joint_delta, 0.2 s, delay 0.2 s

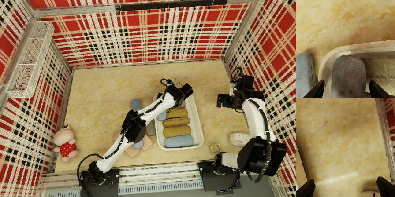R joints -17 77 64 -54 -1 -4, 297 -389 167, 39 -9 -92, -22 -98 0, 92. L joints -54 149 144 -77 -35 -44, 389 -60 91, 52 25 -82, -4 -95 -32, 68. Camera -115 46 977, 51 -2 -86, -7 -100 -2

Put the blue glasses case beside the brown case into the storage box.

R661488491494554625500 L483404431437501479499
